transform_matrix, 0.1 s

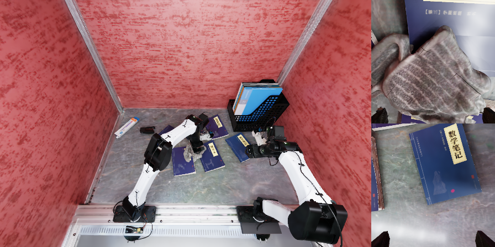R 274 -312 167, 45 7 -89, 15 -99 -1, 80. L 358 -6 70, 2 -8 -100, -95 -32 1, 90. Camera -119 62 883, 63 -1 -78, 0 -100 1
right matrix: 0.882 0.147 0.447 0.274 0.127 -0.989 0.074 -0.312 0.453 -0.009 -0.891 0.167; gripper: 0.080
left matrix: 0.321 -0.947 0.016 0.358 -0.944 -0.321 -0.076 -0.006 0.077 0.009 -0.997 0.070; gripper: 0.090

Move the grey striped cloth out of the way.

right matrix: 0.882 0.146 0.448 0.274 0.126 -0.989 0.073 -0.312 0.454 -0.008 -0.891 0.167; gripper: 0.079
left matrix: 0.319 -0.946 0.052 0.364 -0.941 -0.323 -0.102 -0.011 0.113 -0.016 -0.993 0.042
